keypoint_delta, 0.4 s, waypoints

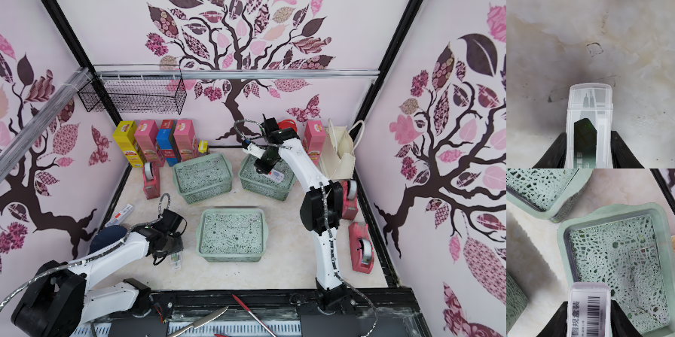R 34 704 585, -29 92 26, 53 -8 85, 39. L -308 863 319, -6 96 27, 95 -2 31, 41. Camera 891, 0 77 64, 100 0 0

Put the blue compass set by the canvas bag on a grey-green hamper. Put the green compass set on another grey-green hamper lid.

R496520541496490513447498451 L500500500462502486539500511
